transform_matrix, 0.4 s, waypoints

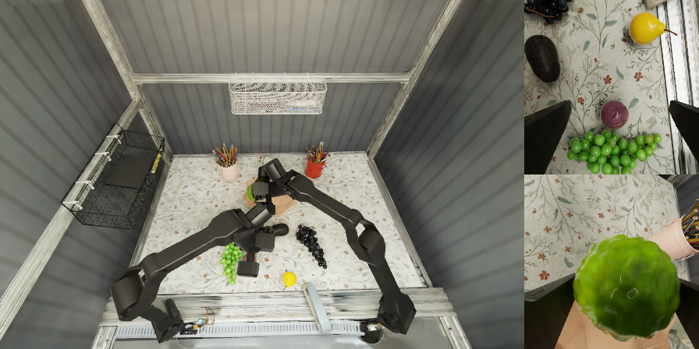R 425 75 171, 36 60 -71, 89 1 46, 70. L 188 72 165, 2 -29 -96, -99 14 -7, 86. Camera -69 56 898, 63 -1 -78, -3 -100 -1
right matrix: -0.282 0.888 0.363 0.425 0.798 0.007 0.603 0.075 0.533 0.459 -0.710 0.171; gripper: 0.070
left matrix: -0.151 -0.988 0.023 0.188 -0.946 0.138 -0.294 0.072 0.287 -0.066 -0.956 0.165; gripper: 0.086

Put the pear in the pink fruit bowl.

right matrix: -0.282 0.888 0.363 0.426 0.798 0.006 0.603 0.075 0.533 0.460 -0.710 0.171; gripper: 0.048
left matrix: -0.577 -0.804 -0.143 0.168 -0.774 0.594 -0.217 0.007 0.260 -0.015 -0.966 0.122
